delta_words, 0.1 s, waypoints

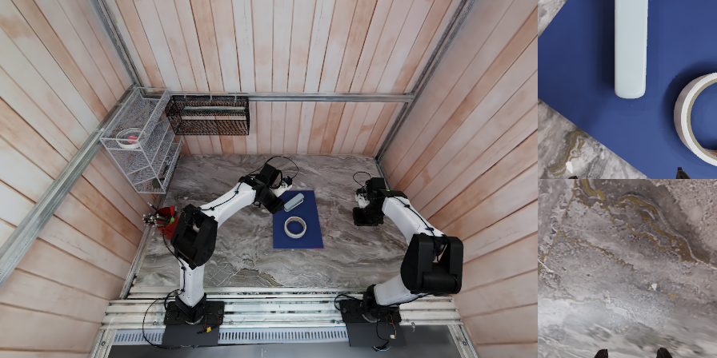R 375 808 420, 0 99 17, 100 0 1, 30. L 33 783 495, 38 88 28, 61 -2 -79, 54. Camera 892, 0 78 63, 100 0 0

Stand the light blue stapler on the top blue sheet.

R right 0 tipaway 0 open 1 L left 48 up 16 near 39 tipaway 2 cw 2 tipright 2 close 1
